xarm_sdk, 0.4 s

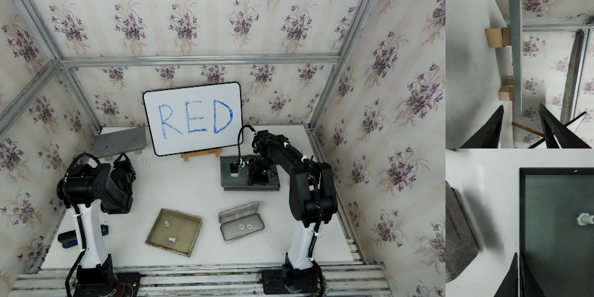R 342 -191 78, 0 31 -95, 100 0 0, 2. L 481 350 66, 96 25 -8, 8 2 100, 50. Camera -146 -66 863, 65 -2 -76, -2 -100 0
right.set_servo_cartesian([341.7, -191.0, 77.7, -180.0, -17.9, 90.2])
right.set_gripper_position(18)
left.set_servo_cartesian([481.4, 350.5, 66.3, 94.7, -0.2, 104.8])
left.set_gripper_position(463)

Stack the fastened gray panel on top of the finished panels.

right.set_servo_cartesian([341.5, -191.8, 74.3, -179.0, -17.6, 89.9])
right.set_gripper_position(0)
left.set_servo_cartesian([481.4, 350.6, 66.5, 94.7, -0.2, 104.8])
left.set_gripper_position(460)
